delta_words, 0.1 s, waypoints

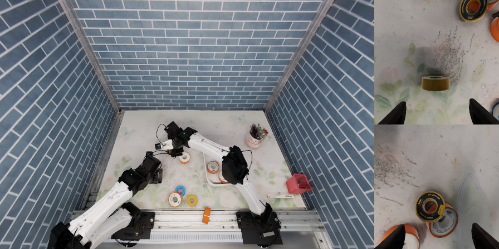R -83 812 481, -35 89 29, -22 -37 90, 81. L -181 803 314, 0 87 49, 100 1 -2, 81. Camera 901, 1 78 63, 100 -1 0

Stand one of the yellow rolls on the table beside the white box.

R down 2 tipaway 0 L down 1 cw 1 close 1
